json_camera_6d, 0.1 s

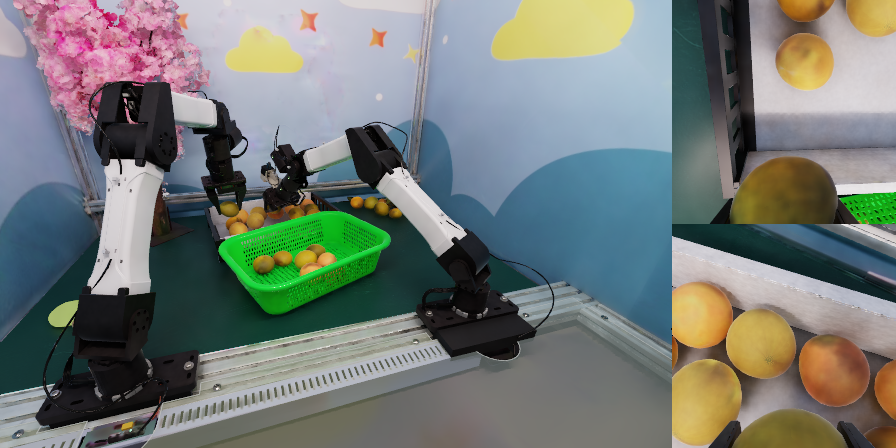R -207 -57 1019, -51 44 74, 69 -31 65, 52. L -290 -44 824, -2 84 54, 89 -24 40, 49. Camera 432, 0 -91 -40
{"right": {"position": [-0.207, -0.057, 1.019], "rotation": [-0.519, -0.843, 0.143, 0.690, -0.314, 0.652], "gripper": 0.052}, "left": {"position": [-0.290, -0.044, 0.824], "rotation": [-0.464, -0.489, 0.739, 0.886, -0.235, 0.400], "gripper": 0.049}}

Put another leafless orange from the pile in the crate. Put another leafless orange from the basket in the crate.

{"right": {"position": [-0.204, -0.017, 1.038], "rotation": [-0.536, -0.826, 0.175, 0.694, -0.313, 0.648], "gripper": 0.046}, "left": {"position": [-0.290, -0.044, 0.824], "rotation": [-0.465, -0.488, 0.739, 0.885, -0.236, 0.401], "gripper": 0.043}}
